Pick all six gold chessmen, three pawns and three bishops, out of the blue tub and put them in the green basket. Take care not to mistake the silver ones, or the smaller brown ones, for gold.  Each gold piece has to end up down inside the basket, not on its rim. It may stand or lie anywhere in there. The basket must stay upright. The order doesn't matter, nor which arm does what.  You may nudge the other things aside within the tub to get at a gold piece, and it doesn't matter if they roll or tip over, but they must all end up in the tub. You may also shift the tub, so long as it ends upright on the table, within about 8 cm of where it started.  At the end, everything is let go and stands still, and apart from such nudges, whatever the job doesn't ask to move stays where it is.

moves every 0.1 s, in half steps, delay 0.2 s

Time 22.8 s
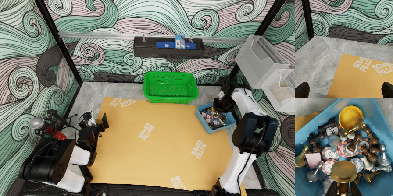C551 R610678369507598517596498471018 L431673361492513599599491509094

R500492500
R500492500
R500492500
R500494500
hold
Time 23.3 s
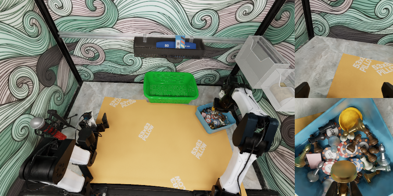C551 R610678369507598518596498471018 L431673361492513599599491509094

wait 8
R481492521506496499490
R461482543512494496490
R446472564518492496490
R451474559516492496490
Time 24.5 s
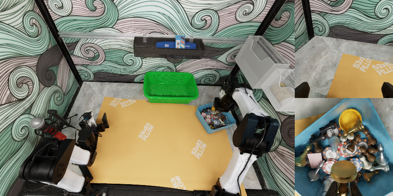C551 R610676369508598519596498471018 L431673361492513599599491509094

R450480561516494496490
R454490561514496496490
R447490572515494494490
R456502560512496496490
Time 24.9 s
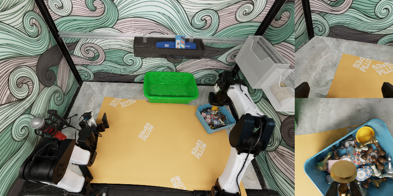C551 R602670377509595529597498476018 L431673361492513599599491509094

R452506561512494496490
R452506565514496496490
R446498578520494495490
R452502565518496496490
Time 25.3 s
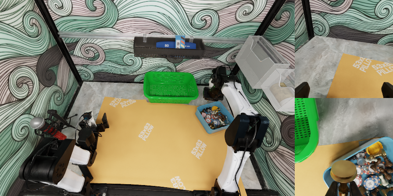C551 R595666385510592537598498480018 L431673361492513599599491509094

R450500565518494496490
R451498571520496495490
R445494584524494495490
R451502569520496497490
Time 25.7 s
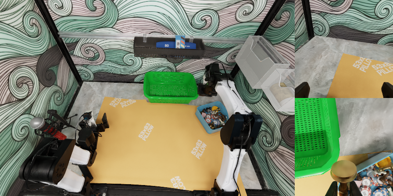C551 R588663392510588546599497484018 L431673361492513599599491509094

R448502567520496497490
R449500571522496495490
R441492585526494495490
R449500569520494495490
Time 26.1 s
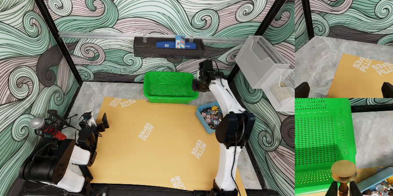C551 R581659401510583555599496488018 L431673361492513599599491509094

R451518571518494496490
R454534575518494496490
R451542583520494495490
R459568570511494494490
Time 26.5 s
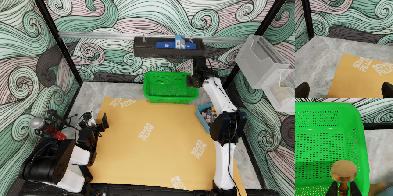C551 R573657410509577564599496491018 L431673361492513599599491509094

R469586557505496495490
R484596547
R491578538
R492590533500500498490
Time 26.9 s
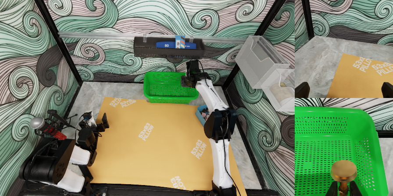C551 R569665417509574567600494493018 L431673361492513599599491509094

R495600535498500498490
R495612535496500499490
R496604529
R495590525496498499490
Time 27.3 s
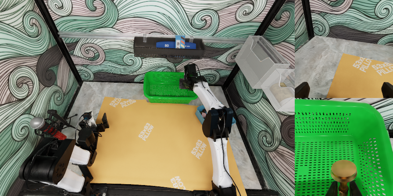C551 R568674421509574566600494493018 L431673361492513599599491509094

R495572525
R495564525
R493562523500498500490
R495560521
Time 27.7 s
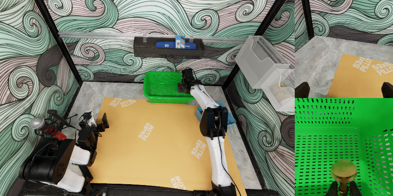C551 R568685422510576564600493494018 L431673361492513599599491509094

R496556519
R496550517
R496544519
R496546519500500500490
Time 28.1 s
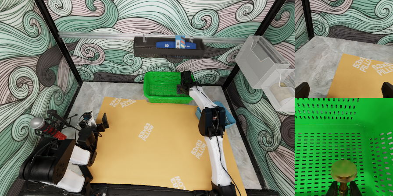C551 R568690423510577563600493494018 L431673361492513599599491509094

R496550517
R498548514
R499542508
R499536508
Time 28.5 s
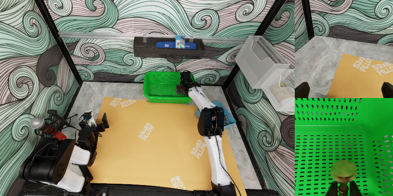C551 R568692425510577563600493494018 L431673361492513599599491509094

R499532508
R499532508
R499532508
R499530506
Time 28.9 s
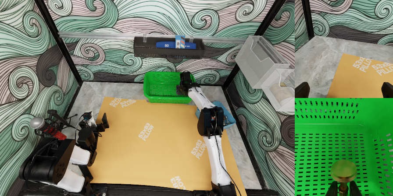C551 R568693425510577563600493494018 L431673361492513599599491509094

R499520504
R499504504
R499494504
R499492504
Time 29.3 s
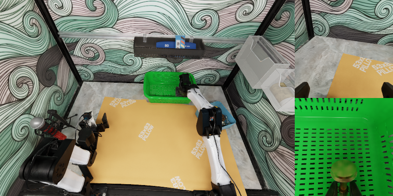C551 R568698425510578562600492494018 L431673361492513599599491509094

R500494502
R500496500
hold
hold
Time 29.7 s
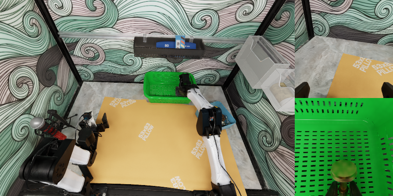C551 R568697426510577563600493494018 L431673361492513599599491509094

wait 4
R500498500500500500514
R500498498500500500510
R500498498500500500508
hold
hold
hold
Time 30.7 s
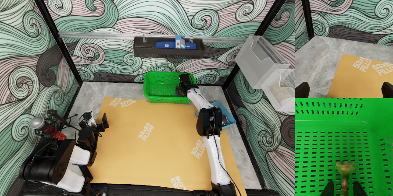C551 R568697426510577563600493494027 L431673361492513599599491509094

hold
R498458484
R496416472501500504500
R493372463501502506500
R491332461505502507500
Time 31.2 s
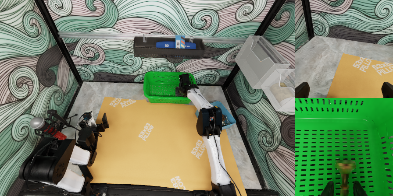C551 R568698425510578562600492494027 L431673361492513599599491509094

R492328453503504508500
R496342442499504510500
R512396422487504510500
R524446408479504509500
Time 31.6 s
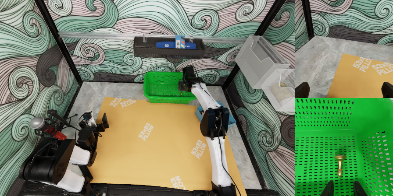C551 R569676420510576564600494492027 L431673361492513599599491509094

R532478405475504507500
R542504408471504508500
R549512413473504510500
R547514413473504510500
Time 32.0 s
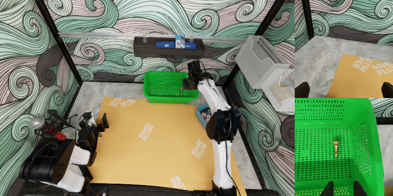C551 R571666409509581558600495491027 L431673361492513599599491509094

R545510411475502509500
R541502414477500509500
R537502414477498507500
R539504414477498507500
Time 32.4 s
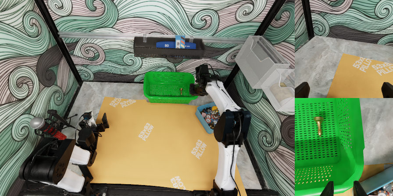C551 R581670397509588546599497488027 L431673361492513599599491509094

R539508412475498507500
R538512410475500507500
R540510410475500507500
R540510408473498508500
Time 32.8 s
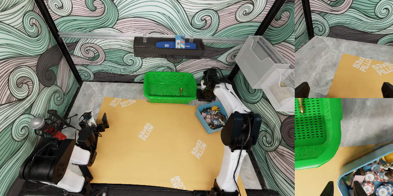C551 R588671387507592537599497487027 L431673361492513599599491509094

R538508410473498510500
R536510408473498510500
R534514407473498510500
R529512411473498510500
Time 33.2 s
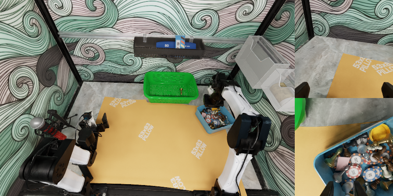C551 R597674374506597525599498484027 L431673361492513599599491509094

R517506429479498509500
R507512445481498509500
R498518454481496509500
R497522460481498509500
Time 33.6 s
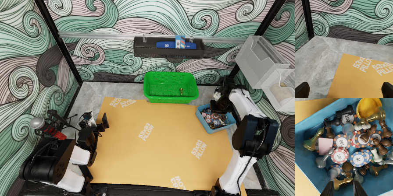C551 R604677364505599515599498483027 L431673361492513599599491509094

R497524464481498509500
R497528464481500509500
R495532466479500509500
R494536467479500509500
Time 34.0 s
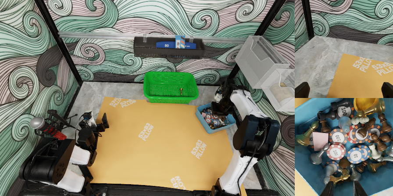C551 R605678362504599512599498484027 L431673361492513599599491509094

R494538467479500509500
R495538466479500509500
R494532469481500509500
R492528471481500509500
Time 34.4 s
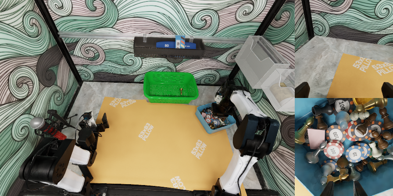C551 R606680361503600509599498483027 L431673361492513599599491509094

R490524473483500508500
R490522473485500508500
R491520475485500508500
R491518475485500508500
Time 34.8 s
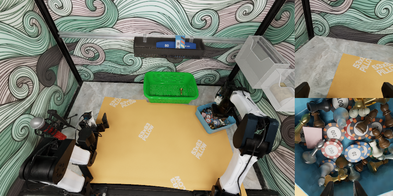C551 R606682360503600507599498483027 L431673361492513599599491509094

R491516479487500508500
R492510485491500505500
R495502493
hold
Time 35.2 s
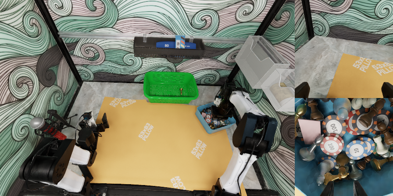C551 R606684357500600501599500483027 L431673361492513599599491509094

hold
hold
R501498504
R501498504
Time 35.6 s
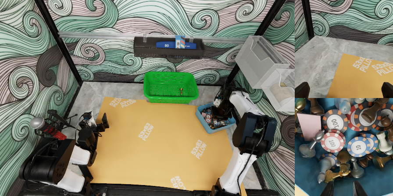C551 R605684356499600500599501483027 L431673361492513599599491509094

R501498504
R501498504
R501498504
R503498504
R503498504
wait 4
R500516500
R498530500
R498544500
R497554496
R498550498
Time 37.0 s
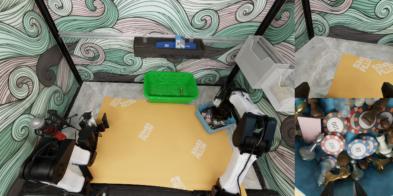C551 R605685357499600501599501483027 L431673361492513599599491509094

R500542500
R500530502
R500524502
R498518500
